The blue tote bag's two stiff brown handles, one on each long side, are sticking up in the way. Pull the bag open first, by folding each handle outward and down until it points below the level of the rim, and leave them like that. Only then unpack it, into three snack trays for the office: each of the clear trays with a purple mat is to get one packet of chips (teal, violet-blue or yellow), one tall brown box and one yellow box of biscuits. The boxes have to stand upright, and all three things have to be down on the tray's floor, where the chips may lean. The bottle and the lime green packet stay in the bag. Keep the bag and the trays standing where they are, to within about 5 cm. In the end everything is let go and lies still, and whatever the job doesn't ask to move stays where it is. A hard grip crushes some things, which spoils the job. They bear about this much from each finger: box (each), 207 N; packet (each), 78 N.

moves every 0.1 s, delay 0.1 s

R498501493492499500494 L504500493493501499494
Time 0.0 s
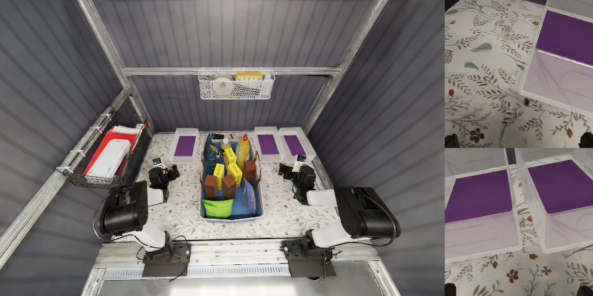C550 R591677366504541591599513490088 L415684365484543589596486524089

R495502485484498500494 L507499486485502497494
R489481482483495500488 L513477485485504498488
R483462481486492500488 L518456488488507499488
R472454476486488499488 L528446486489511500488
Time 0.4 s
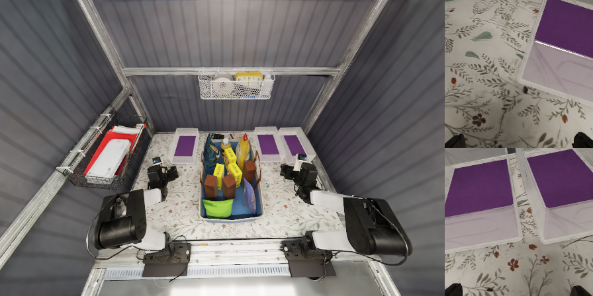C550 R591672363503548587599512490076 L417680362486551585596487524076

R464457470484485498488 L534448482487513500488
R460463466481483497488 L540454478484515500488
R461465464480483496488 L542456476483516501488
R462466463480483495488 L541458475483516501488
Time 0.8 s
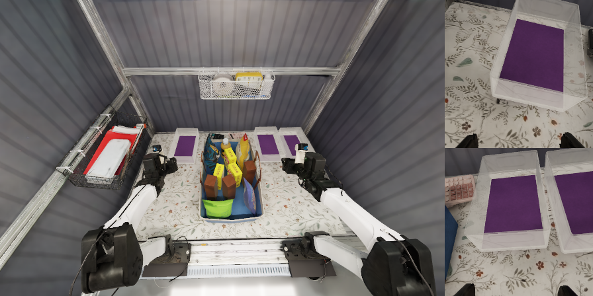C550 R580651358492553584599511503058 L427658361495554584598489513058

R463466463481483495488 L540458474484515502488
R462467463482484494488 L540459474485515503488
R462468464483484494488 L541459475486514503488
R459473465483484493488 L542462475486514505488
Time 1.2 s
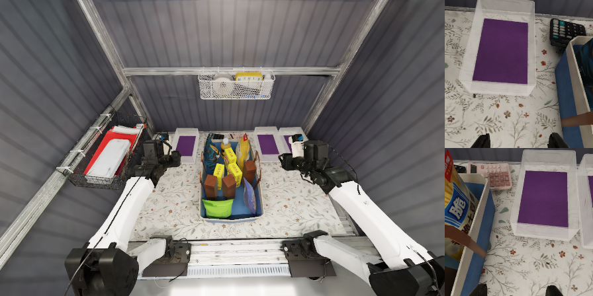C550 R566635351479563575598509520039 L441640358507562578600491498040

R459478466483485491488 L543467477485513506488
R463485468484487490488 L540477478485511507488
R469488470486490490488 L534484479486509507488
R476490473487493490488 L529487479487507507488
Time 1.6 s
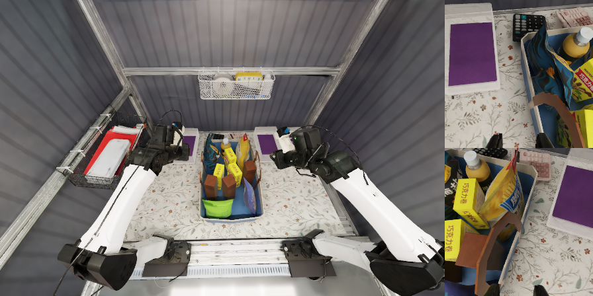C550 R550624343469572562592507538021 L457626354517569570598494482021

R476489475489494491490 L528486482489506506490
R476488478491494492492 L529486484491506506492
R479491480492495492494 L525488486492505505494
R485494484493496493500 L519491488493503505495
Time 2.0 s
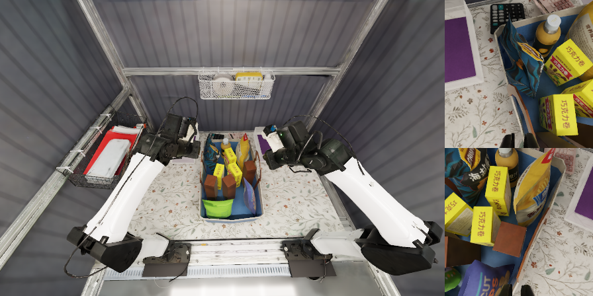C550 R538618337468579553588504547002 L470620351521575562596497472004

R489495488494498494500 L514493491495502504500
R492496490496499495500 L511494493496501504500
R493495491497499496500 L509494494497501503500
R495496493498499497500 L507494496
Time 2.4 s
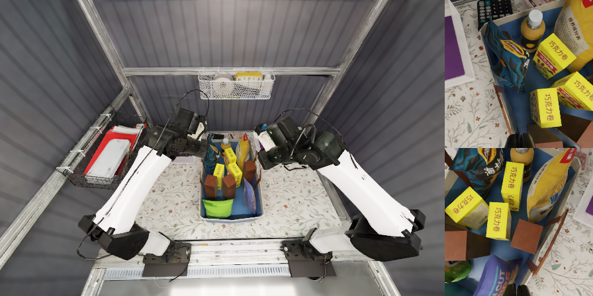C550 R532615334469582548586502551000 L477617349521579558594499467000

R496497495498499497500 L505495496499500502504
R496497495498499497500 L505495497
R495497495498499498500 L505495498499501501500
R495497495 L506495499
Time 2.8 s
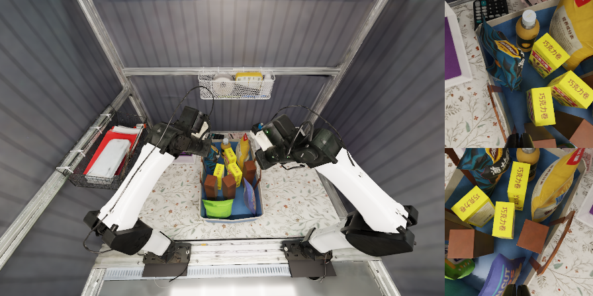C550 R530614333469583547585502553000 L479616349521579557594500466000

R496498496499499498500 L505495498
R498499496 L503497497
R501500497 L501498498
R502501497 L498499498
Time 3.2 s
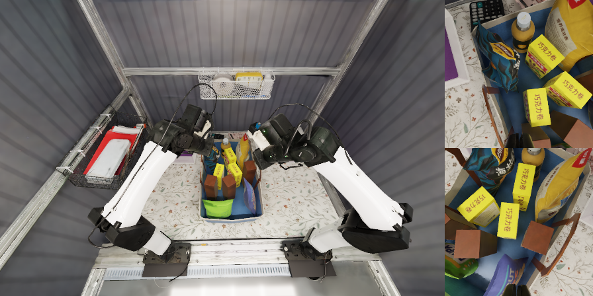C550 R528613332468583546584502554000 L481615349522579557594499465000

R502500498 L499498499
R502500498 L499498499
L499498499
hold
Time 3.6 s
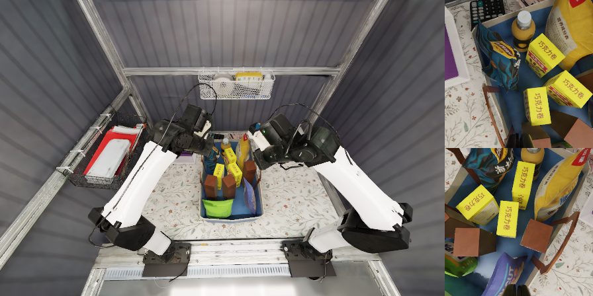C550 R528613332469583546584501554000 L481615349521580556594500465000

hold
hold
hold
hold
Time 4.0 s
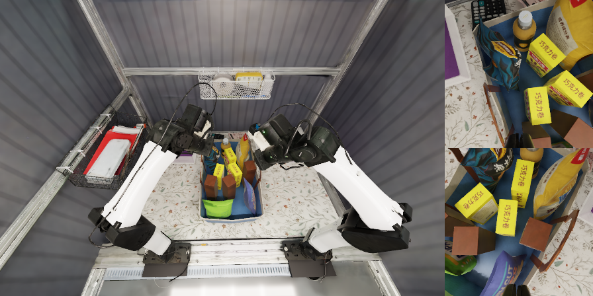C550 R529613332470584546584501554000 L481614348521580557594500466000

hold
R499510511500505499500 L501513505500498502500
R499520523501509498500 L501526509499495504500
R498520523501509498500 L501527510499495504500
R499528526500510497500 L501530508498495504500
R501531528499512497500 L502531508498495504500
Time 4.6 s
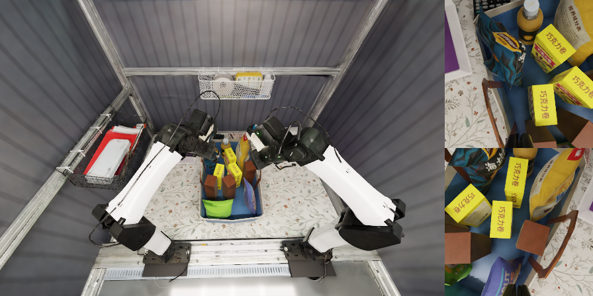C550 R528618335475585546587499549000 L481621349515582554595503468000

R503534530499513496500 L503538507497495505500
R503538530498512495500 L503539506496496505500
R503540530498511495500 L503538506497497505500
R504536526499510496500 L502533506498498504500
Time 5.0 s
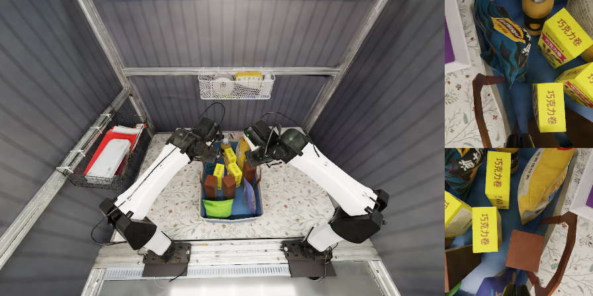C550 R528629343485588546592495540000 L481632350509586551596507471000

R509533521499508496500 L493528503498498504500
R513530517498506497500 L485525501497499503500
R520520512499504498500 L477514500
R524513508 L472503501
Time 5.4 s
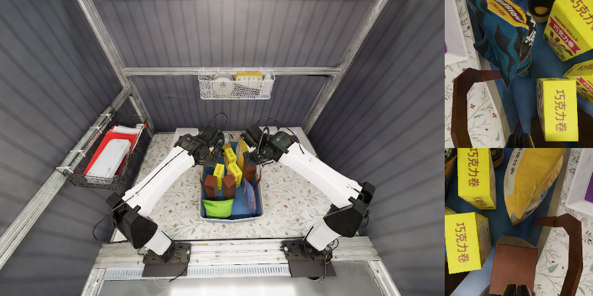C550 R530639348492590544594492533000 L480642350504588546596510472000

R528505505 L470493500502502498500
R530496502502498502500 L470491499503504497500
R533491502503496503500 L467495498503504497500
R535494502504496504500 L466500499503504497500
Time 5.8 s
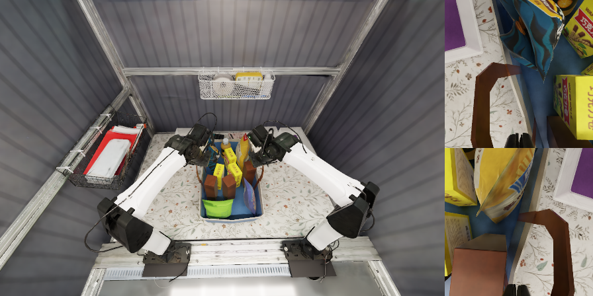C550 R539643350495590542595491530000 L470642351503588547596510474000

R536502503503496503500 L465508500503504497500
R537509503503496503500 L464512501503504497500
R535514504503496503500 L466516502504504497500
R533516505504496503500 L468517503504504497500
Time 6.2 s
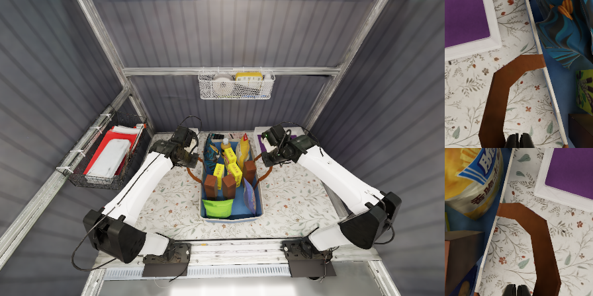C550 R552645351494590543595492529000 L457646351503588547597509476000

R528519505505497503500 L473521503505504498500
R525522505505497503500 L476523504505503498500
R520526505505497503500 L482527503505503498500
R517528506505497503500 L486529504505503497500
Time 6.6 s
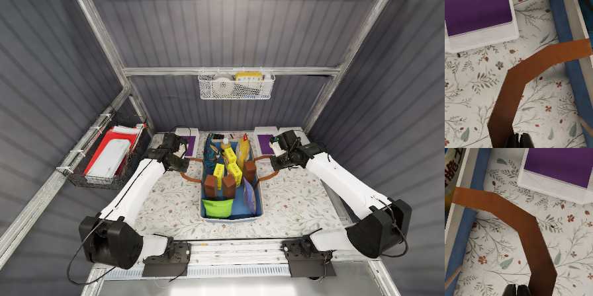C550 R562653351493590543596494528000 L446655350503588547597509477000

R510531506506498503500 L492532505505503497500
R506533506506499503500 L497533505506502497500
R501520506506498503500 L501520506506502497500
R496517506506498503500 L505518506505502497500
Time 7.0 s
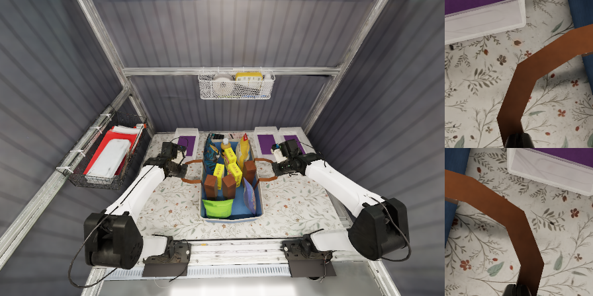C550 R566666351493590542596494528000 L443667350504588547597508477000

R493516506506498503500 L507516506505502497500
R492521503504498502500 L509522503503502497500
R494518502502499502500 L508521501501502497500
R492516501 L510518500501502497500
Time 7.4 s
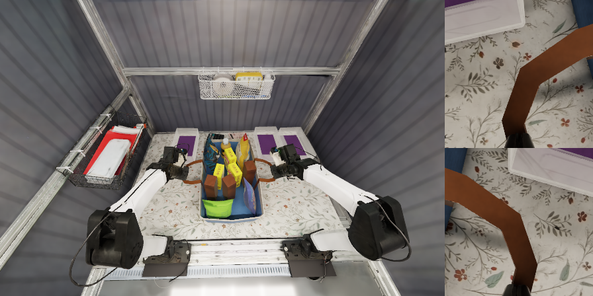C550 R566671352492589545596494528000 L444672351505587549597508477000

R492515500501499502500 L510515499501502497500
R493515498 L510514498500502498500
R494515497499499501500 L509513498
R495514497 L508513497
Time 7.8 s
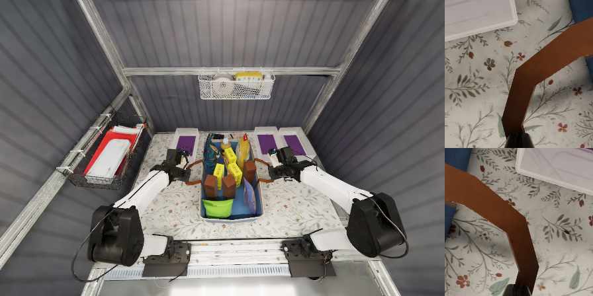C550 R564674352491588546595495529000 L446676351506587549597508475000

R495514497 L506513496
R495514496 L505513496499501498500
R497513496499499501500 L505512496
R498511496 L503510496
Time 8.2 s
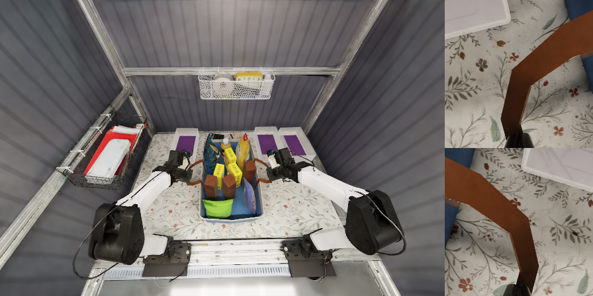C550 R562677352490588546595495530000 L447678351507587549596507475000

R500509496 L503508496
R500508496 L502507496
R500508496 L502507496
R500508496 L502507496
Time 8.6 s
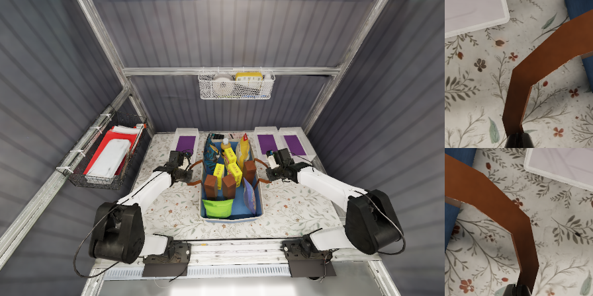C550 R561677352490588546595496530000 L448678351507587549596507475000

R500508496 L502506496
R501507496 L502503498
R502506496 L502501499
R503505496
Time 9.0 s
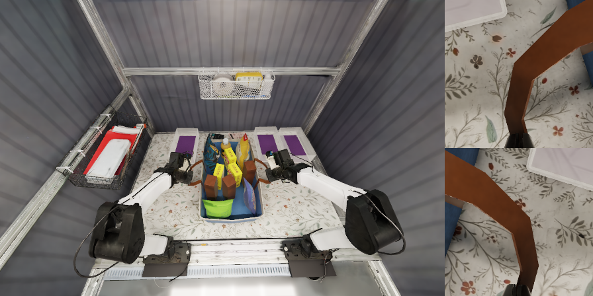C550 R561678352488588546595497531000 L448680350507587548596506474000

R503504496
R503503496497501498500
R503503496497500498500
R503503496
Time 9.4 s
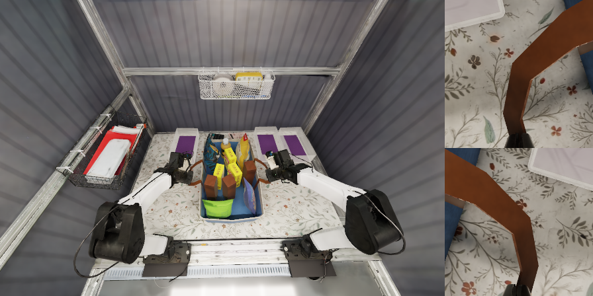C550 R561678352488588546595497531000 L448680350508587548596505474000

R503502497
R502501497
R502501498
R502501498
R502501498
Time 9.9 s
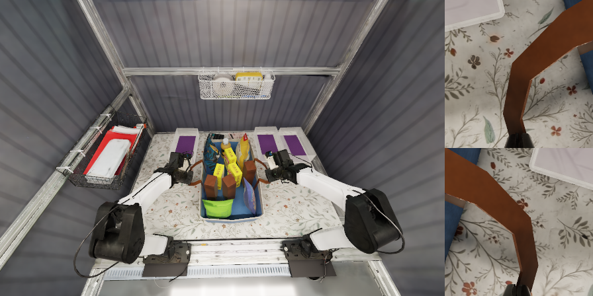C550 R560679352488588546595497531000 L448680350508587548596505474000

R502501498
R502501498
R502501498
R502501498
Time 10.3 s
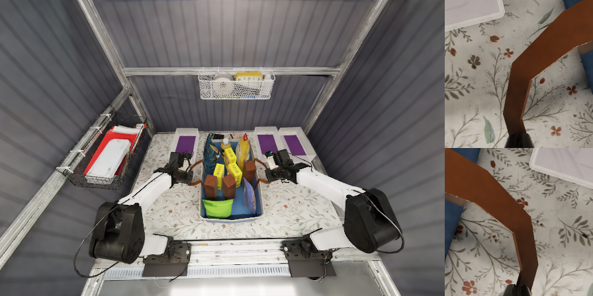C550 R560679351488588545595497531000 L448680350508587548596505474000

R502501498
R502501498
R505491489498501499500 L499491493498499500500
R508482480495502498500 L498483486496499501500
R509469475496504498500 L498469483497499500500
R501453484503505501500 L499455486500498500500
R492440492511508504540 L504447494503497500500
